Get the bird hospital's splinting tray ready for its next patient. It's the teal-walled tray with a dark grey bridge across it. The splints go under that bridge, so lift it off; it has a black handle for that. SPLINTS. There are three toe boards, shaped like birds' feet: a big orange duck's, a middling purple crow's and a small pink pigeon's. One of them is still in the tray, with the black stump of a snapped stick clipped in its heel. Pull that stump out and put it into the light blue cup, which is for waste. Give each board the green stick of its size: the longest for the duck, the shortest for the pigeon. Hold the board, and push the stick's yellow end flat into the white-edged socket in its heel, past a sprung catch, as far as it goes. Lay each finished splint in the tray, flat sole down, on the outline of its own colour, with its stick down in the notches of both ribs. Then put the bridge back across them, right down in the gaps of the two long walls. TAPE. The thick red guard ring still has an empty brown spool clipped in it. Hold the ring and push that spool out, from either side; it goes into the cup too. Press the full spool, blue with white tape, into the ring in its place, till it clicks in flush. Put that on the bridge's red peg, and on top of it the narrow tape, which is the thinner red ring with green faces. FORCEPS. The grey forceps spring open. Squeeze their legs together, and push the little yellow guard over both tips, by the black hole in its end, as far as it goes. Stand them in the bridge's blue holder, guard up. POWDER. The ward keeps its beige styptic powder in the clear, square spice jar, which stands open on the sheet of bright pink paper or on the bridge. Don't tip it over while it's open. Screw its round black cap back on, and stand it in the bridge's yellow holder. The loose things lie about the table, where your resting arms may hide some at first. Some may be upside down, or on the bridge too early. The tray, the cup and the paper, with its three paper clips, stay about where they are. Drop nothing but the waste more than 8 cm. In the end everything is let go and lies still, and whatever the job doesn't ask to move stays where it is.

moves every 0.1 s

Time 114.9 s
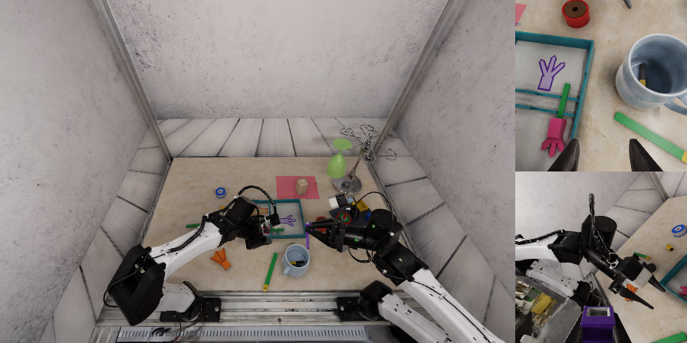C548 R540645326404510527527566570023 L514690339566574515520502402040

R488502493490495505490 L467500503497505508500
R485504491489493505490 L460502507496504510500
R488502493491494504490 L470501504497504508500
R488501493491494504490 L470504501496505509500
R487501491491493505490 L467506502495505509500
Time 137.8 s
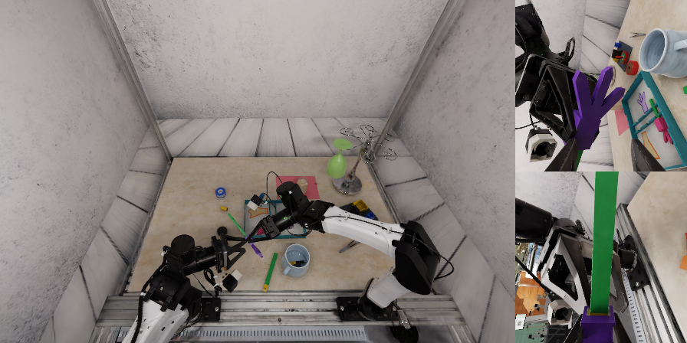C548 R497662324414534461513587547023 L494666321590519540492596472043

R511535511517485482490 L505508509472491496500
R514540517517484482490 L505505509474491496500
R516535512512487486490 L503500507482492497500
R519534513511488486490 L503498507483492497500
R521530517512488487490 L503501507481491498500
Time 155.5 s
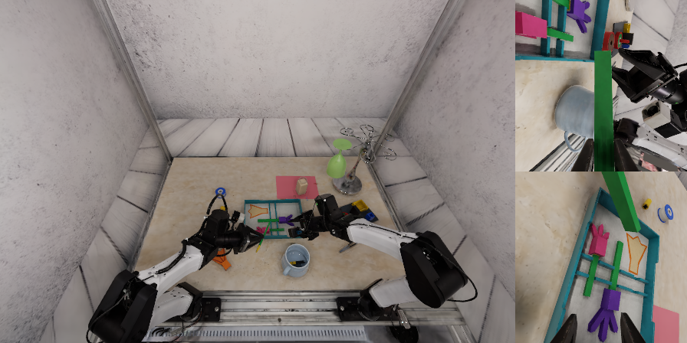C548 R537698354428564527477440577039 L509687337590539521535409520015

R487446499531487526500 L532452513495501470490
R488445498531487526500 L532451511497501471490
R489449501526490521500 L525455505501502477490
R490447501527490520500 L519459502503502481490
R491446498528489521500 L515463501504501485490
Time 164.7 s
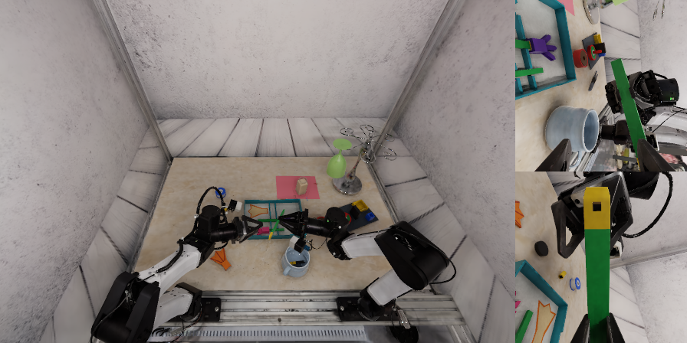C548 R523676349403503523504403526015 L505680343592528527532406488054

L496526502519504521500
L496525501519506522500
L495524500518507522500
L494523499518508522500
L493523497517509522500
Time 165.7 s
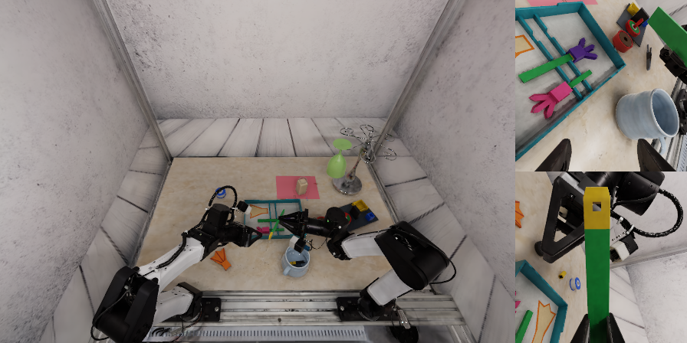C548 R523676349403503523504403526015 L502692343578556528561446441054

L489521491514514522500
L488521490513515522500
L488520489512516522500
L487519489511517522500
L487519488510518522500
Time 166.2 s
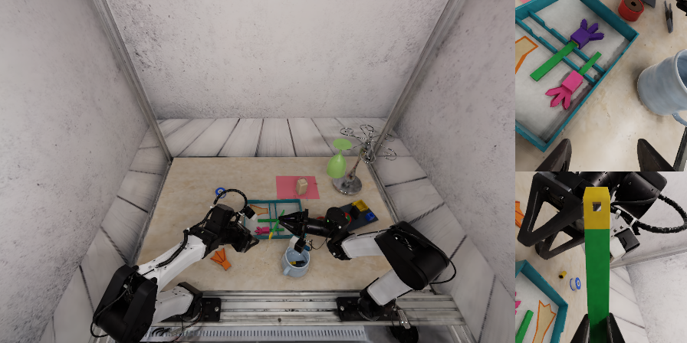C548 R523676349403503523504403526015 L499697341568569526557473423054

L486519487510518522500
L485518486509519521500
L484517485508520521500
L484515486508520520500
L484515485507521520500
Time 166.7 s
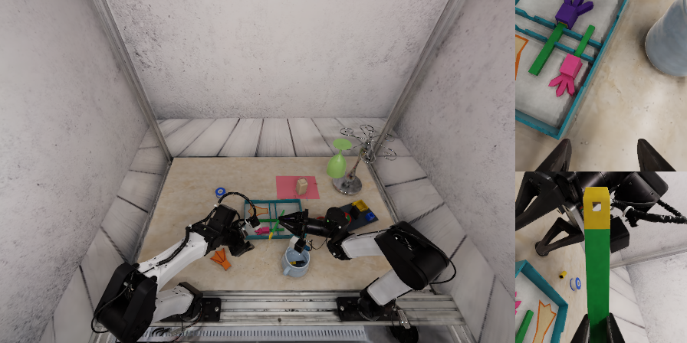C548 R523676349403503523503403526015 L495701338556579523541497409054

L483514483506522520500
L482514483505522520500
L482513482504522520500
L482512482504523519500
L481511481503523519500
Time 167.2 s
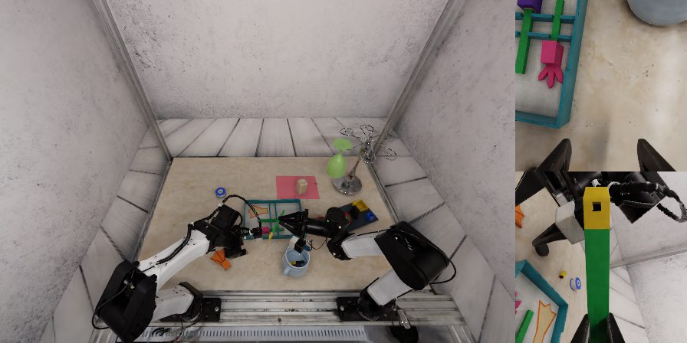C548 R523676349403503523503403526015 L491703335544588518515513402054

L480510481502524519500
L480510481501524519500
L479509480501524519500
L478508480500524518500
L477507479499525518500
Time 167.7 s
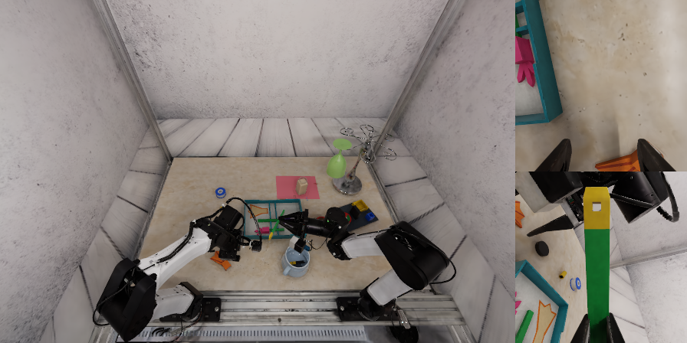C548 R523676349403503523503404526015 L486704332531594513483519403054

L477506480499525518500
L478505479498526518500
L477505478497526517500
L476504478496525517500
L476503479495524516500
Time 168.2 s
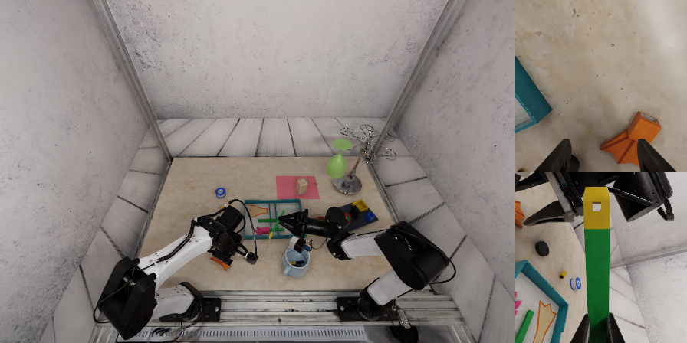C548 R523676349403503523503404526015 L481704329518598510452518414054

L478502479494523516500
L480502480494519514500
L481501481494517512500
L481501481494515512500
L481500482494515511500
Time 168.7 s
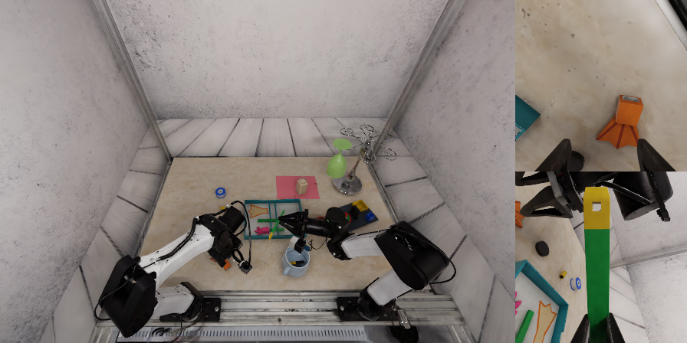C548 R523676349403503523503404526015 L477704327508599507433511427054

L483500482494513510500
L484501483493511509500
L487501484494507508500
L489501486494504506500
L490502486494502505500
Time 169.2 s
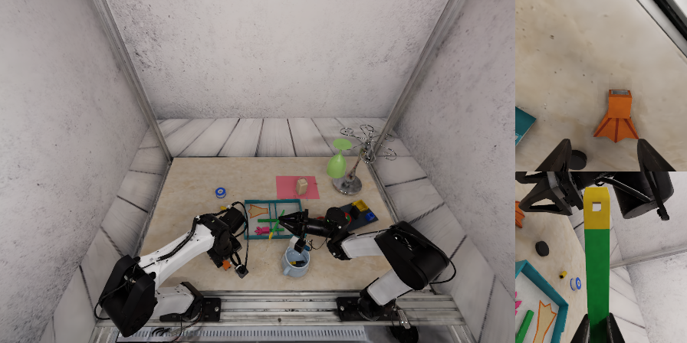C548 R523676349403503523503404526015 L475703326504600506425507434054

L490502486494501505500
L490502487494501505500
L491502488495500504500
L494501491496500503500
L496501494497500502500
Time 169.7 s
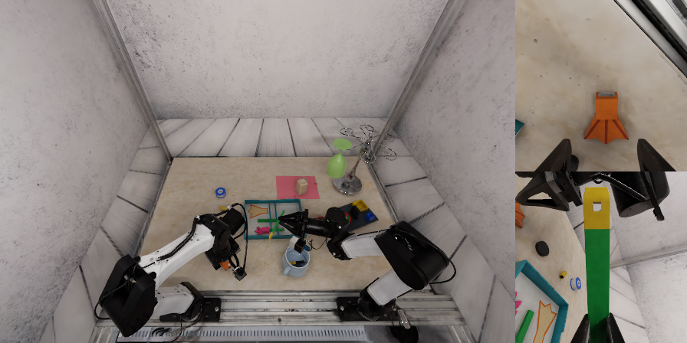C548 R523676349403503523503404526015 L473704323501600501424501435054

L498501496
hold
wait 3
L501505501
L500509501
L501519501
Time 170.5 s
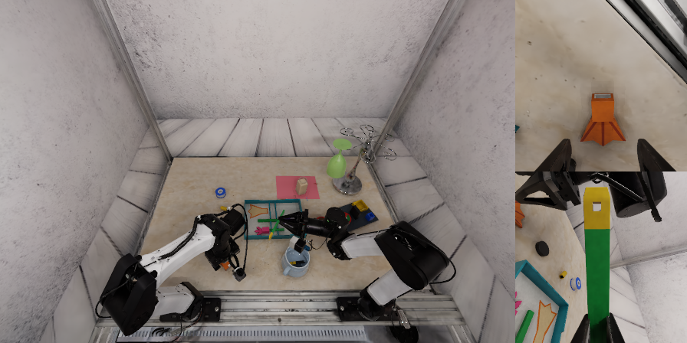C548 R523676349403503523503404526015 L473705323500600500424500435054

L500527500
L500524500
L502521503
L503518505503500498500
L502519503
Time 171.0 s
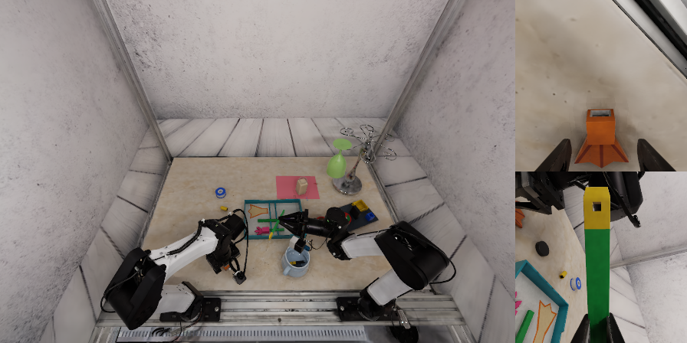C548 R523676349403503523503404526015 L473713322499600499424499435054

L501517502
L502512503
L502510503
L501511502
L500513500
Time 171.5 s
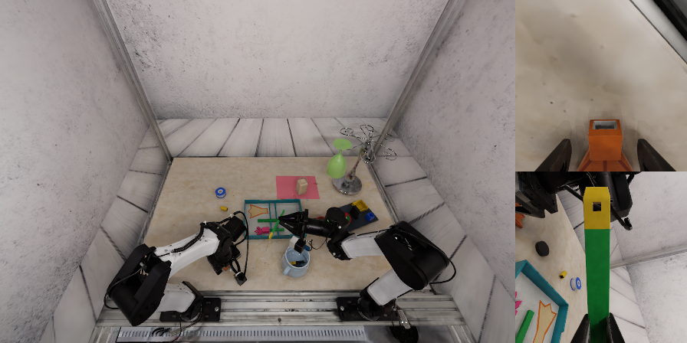C548 R523676349403503523503404526015 L473716323500600500424500435054

L499512499
L499510500
L500508500
L500507500
L499506499
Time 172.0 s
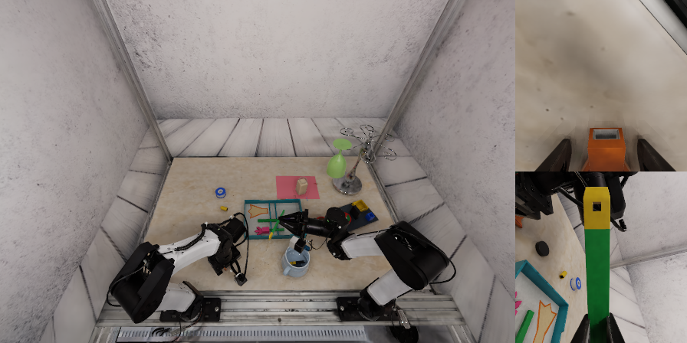C548 R523676349403503523503404526015 L473718323500600501424500435054

L499505499
L498504498
L498504498
L498504498
L499502500500500500460
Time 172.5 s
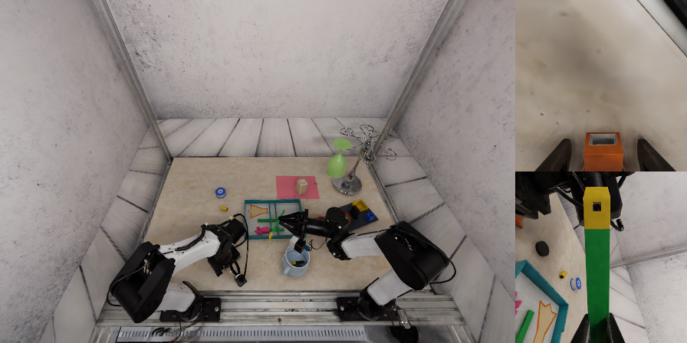C548 R523676349403503523503404526015 L473719322500600500424500435054

L500501501500500500460
L500500500499499501465
L500500500499499501475
L500500500499500500475
L500500500500500500475
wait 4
R502499498498500500490 L500496500
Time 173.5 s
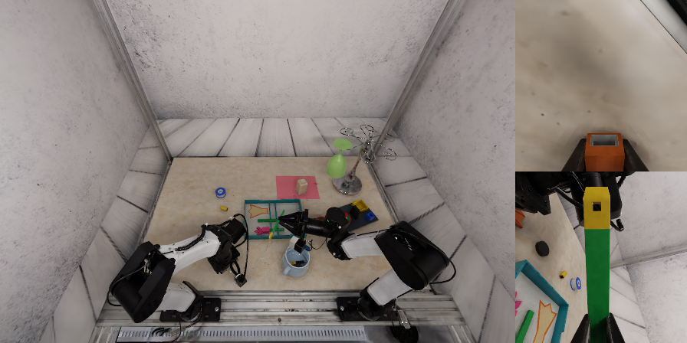C548 R523676349403503523503404526015 L473719323500600501424500435026

R504498496496500501490 L500491500
R508495491490500501490 L500478500
R511489487485500502490 L500465500
R513484484481500503490 L504453504503498495490
R513486483478500503490 L505448504504496492490
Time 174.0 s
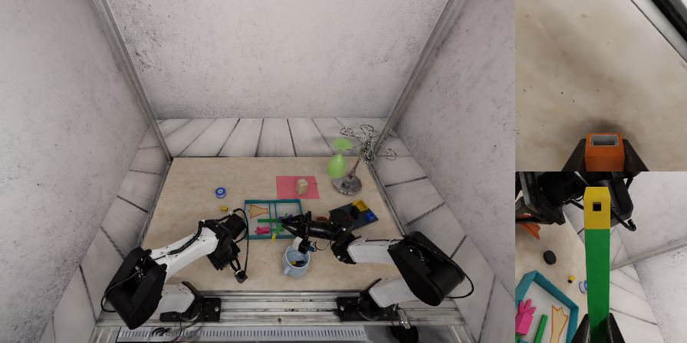C548 R525674345403504522505408538015 L474712324501600502424502435026

R510495488481500502490 L502461499502496494490
R509500490478500501490 L505465500502495490490
R509500489476500501490 L509466502503493485490
R510496487473500502490 L514462507507492479490
R510493485473500503490 L519459511510492475490
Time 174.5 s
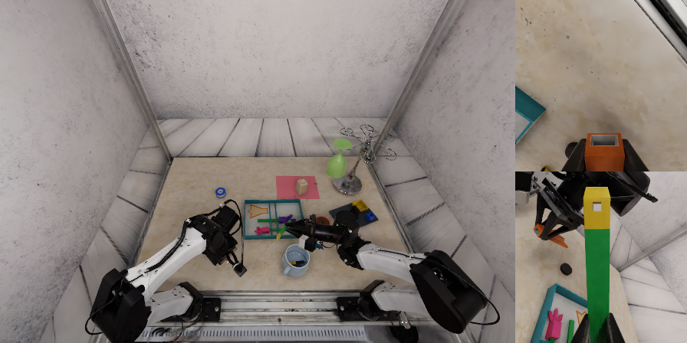C548 R529671339402508521507423563015 L476698326515598510430518431026

R509496486471500502490 L521460512511493474490
R508499486470500501490 L524461514512494473490
R508500486470500501490 L526461516513495472490
R507499487470500502490 L527460518515496471490
R506498487470499502490 L526462518516498471490
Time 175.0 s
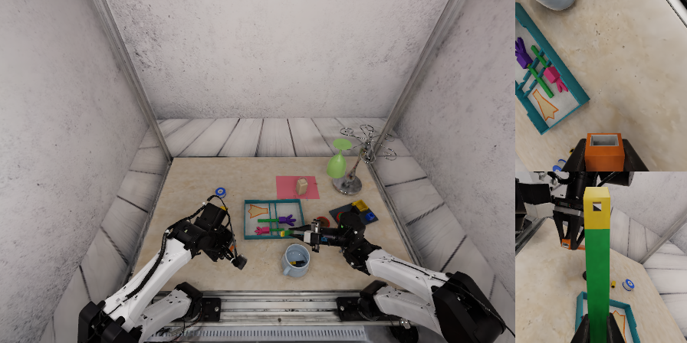C548 R531670334402512518509449585015 L481687330540588525445545430026

R505497487470499503490 L526465517516500472490
R504496488471500503490 L526468517516502473490
R503493488472500503490 L527466518517503473490
R502493488472500503490 L527466519519504473490
R501492488473499504490 L527464519521505472490
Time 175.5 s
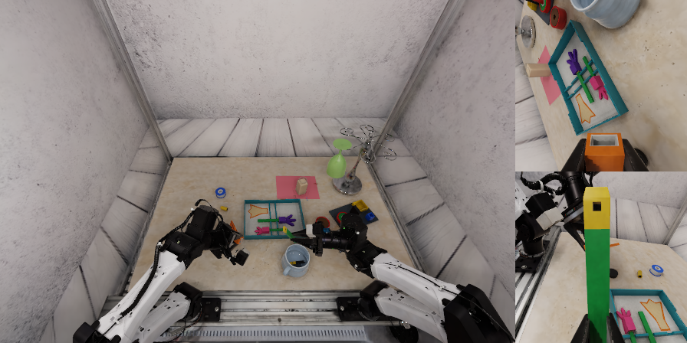C548 R532671330402516514512483598015 L488681334561569537460568439026

R499491488473499504490 L526463520522507473490
R498490488474498504490 L526462520524508473490
R497489488474498504490 L526461520525510474490
R497488489474499505490 L525461518526511475490
R495487489475499505490 L525460518528513476490
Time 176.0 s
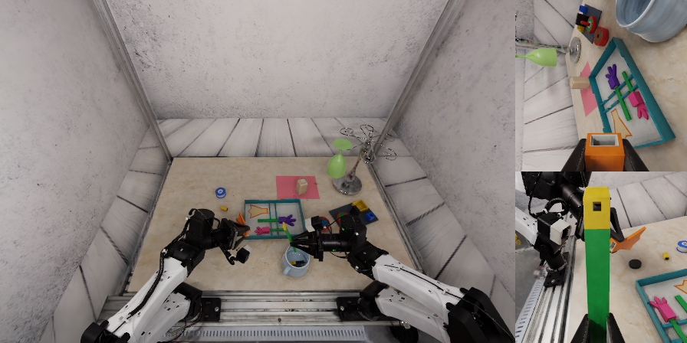C548 R532672326402517509512519597015 L495678340579543543476587457026

R495486490475499505490 L524460518529513477490
R494487490476499505490 L523464516529514479490
R494487491476499505490 L521462514531514479490
R493488492476499506490 L519463513532515480490
R493488493476500506490 L518462511533515481490
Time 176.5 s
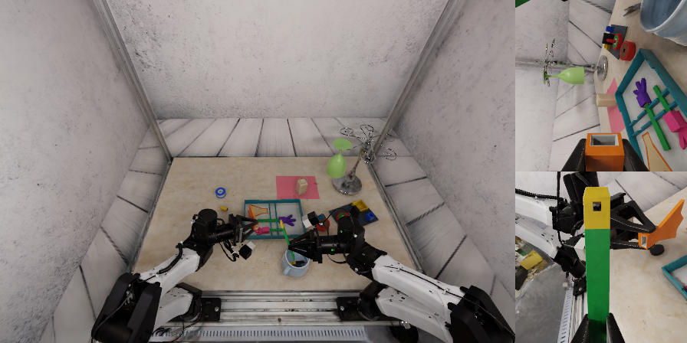C548 R529672323401517504512552585015 L503679347591520537488596475026

R492489494476500506490 L515464508532514483490
R492491493476500506490 L513466504531513485490
R491493495476500506490 L508468500527510487490
R490493496477500506490 L505470498523508490490
R489491497477501506490 L502470497519505492490
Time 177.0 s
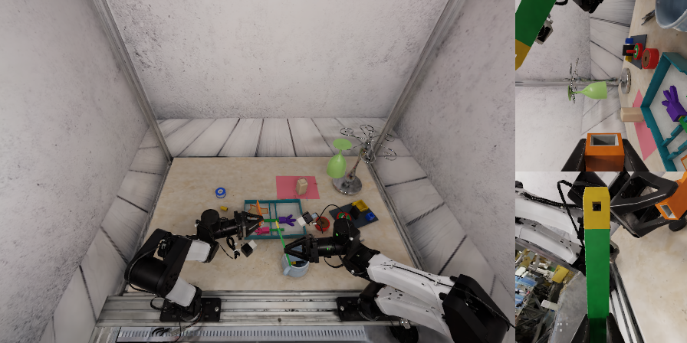C548 R526673320401514498510579560015 L508678350596503528498600496026

R489489498478501506490 L500474497514503494490
R488489499478502507490 L499478498510502495490
R487490500478502507490 L499483499508501496490
R486492501478502507490 L498485500506501497490
R486489503481503507490 L498487501505500497490
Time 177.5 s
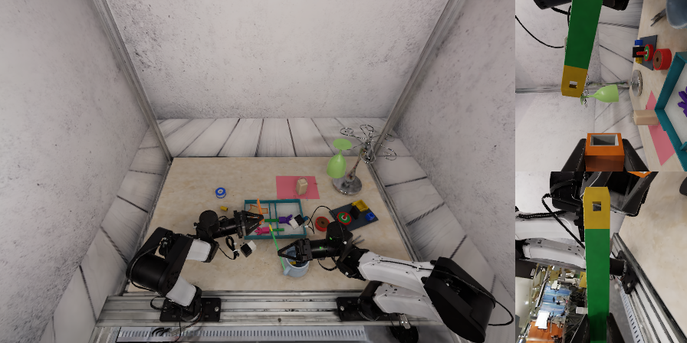C548 R520675318401512494509595529015 L508674349597498525501600503026

R490487504487503507490 L499489501504500498490
R491485504491503507490 L500491501504500498490
R492486505494502507490 L500493501
R491488504494502507490 L500495501
R491488505495502507490 L500497501
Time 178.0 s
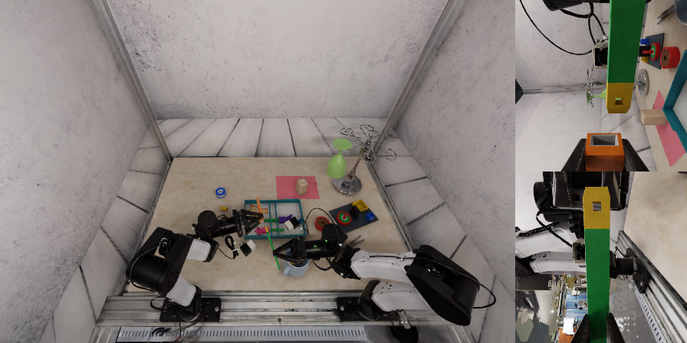C548 R517677318401509494508599510015 L508672349597495525503600507026

R492486504497502507490
R493485505499502507490
R495484505502502506490
R497484505504502506490
R497484504505501506490
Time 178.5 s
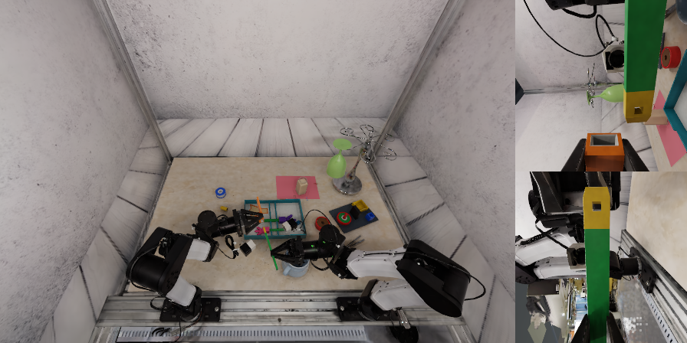C548 R515677319400507494507600502015 L508672349597495525503600507026

R498484504506501506490
R498485504506501505490
R498486503506501505490
R498487503506501504490
R498488503505501504490
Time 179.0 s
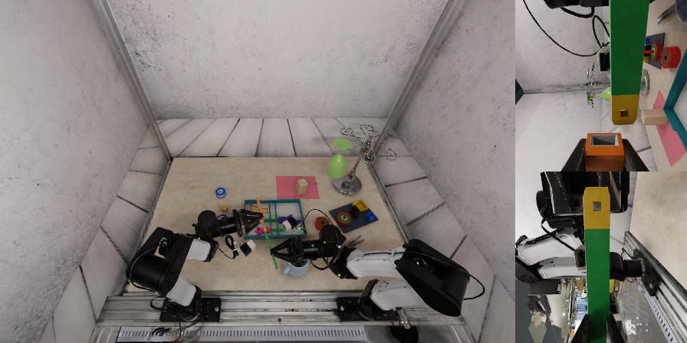C548 R515675319400505495505600504015 L508672349597495525503600507026

R499491502504500503490
R499494501503500502490
R500497500
hold
hold
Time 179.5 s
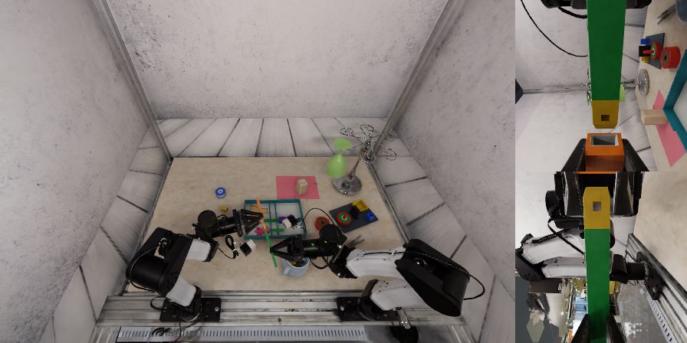C548 R515674320400503495502600507015 L508672349597495525503600507026

hold
L500501499
L500501497500501500490
L501501495500503500490
L501501492500504500490
L502501491500506500490
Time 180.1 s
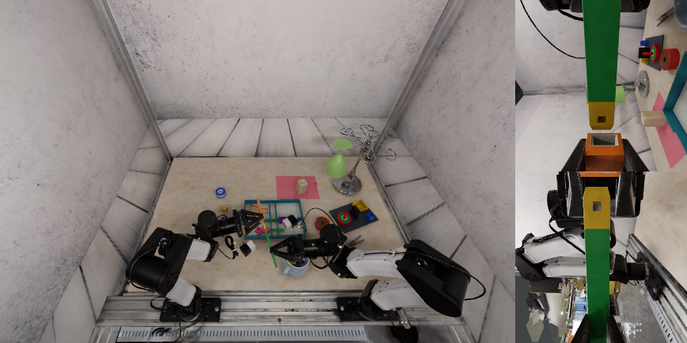C548 R515673320400502495502600508015 L508672349597495523503600507026

L502502490500506501490
L502502489500506501490
L502502489500506501490
L501502491500505500490
L501503493500504500490
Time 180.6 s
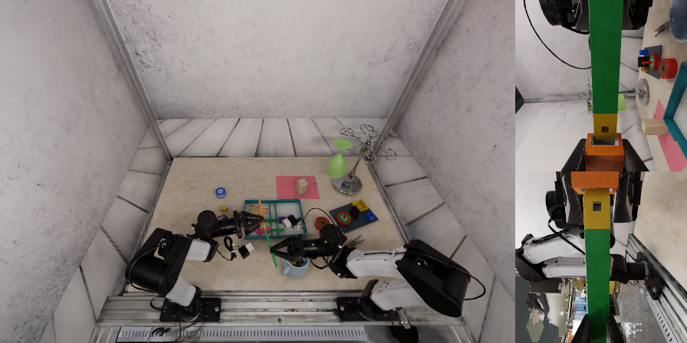C548 R515673320400503495502600508015 L509671346598495518503600507026

L501503495500501500490
L501503494499499500490
R500500502 L503504491499495499490
R500500504500502500490 L504505487499492499490
R500499508500504500490 L505507483499495500490
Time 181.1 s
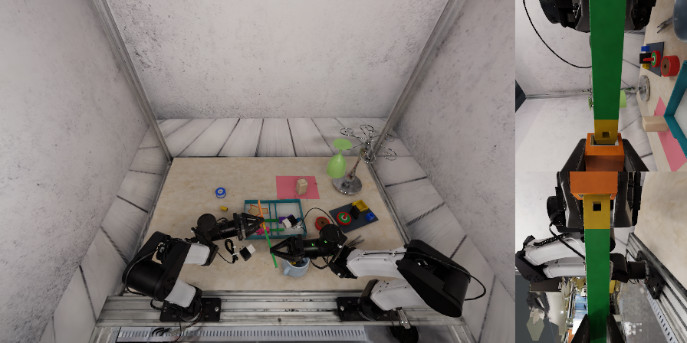C548 R515673319400502494502600508015 L509671344597494522504600508026

R500498513500507500490 L505506481499500500490
R500498517500509500490 L505507481500504501490
R501498520500510500490 L506509478499507502490
R501498522501512501490 L506509475499508502490
R501497523501512501490 L506509474499509502490
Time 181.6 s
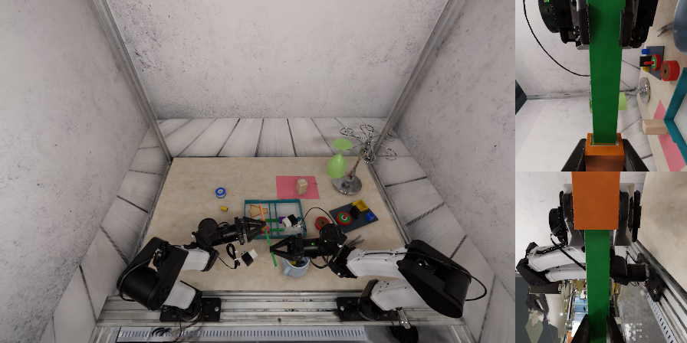C548 R514673320400502496502600508015 L510671341597494523504600508026

R501497522501511501490 L505509477499508502490
R501498522501512501490 L505509477499509502490
R501498520501510501490 L504509480499508501490
R501498517501509501490 L504509482499507501490
R501499513500507500490 L503508485499505501490
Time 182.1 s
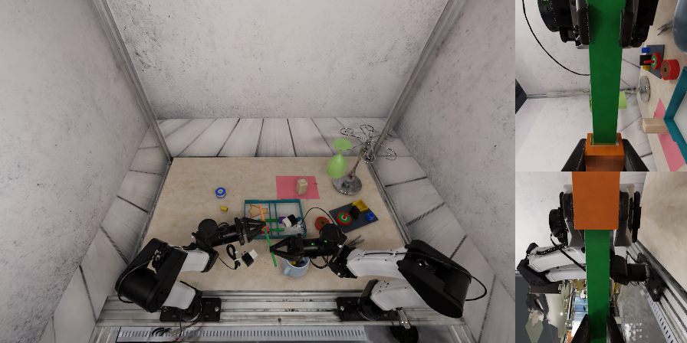C548 R514673320400502496502600508015 L510671341597494524504600508026

R501500510500505500490 L502507488499503501490
R501501507500504500490 L501507491499502501490
R501501504500502500490 L501506494499501501490
R501501504 L501506494
R500502501500501500490 L500505496500499500490
R500503498499500500490 L499505499500498500490
R500503497499499500490 L499505500500497500490
R501503499 L499505499
R501503499 L499505499
